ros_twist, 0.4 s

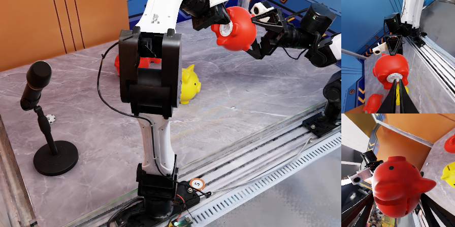R 197 -89 259, 33 92 21, 43 5 -90, 93. L 188 3 326, -5 -80 -60, -81 38 -44, 7. Camera -416 520 712, 64 -39 -66, -52 -86 0

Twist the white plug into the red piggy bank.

right_twist: {linear: {x: 0.051, y: -0.022, z: -0.083}, angular: {x: -0.69, y: 0.01, z: 0.02}}
right_gripper: {position: 0.053}
left_twist: {linear: {x: -0.001, y: 0.001, z: 0.001}, angular: {x: 0.00, y: 0.00, z: 0.00}}
left_gripper: {position: 0.008}
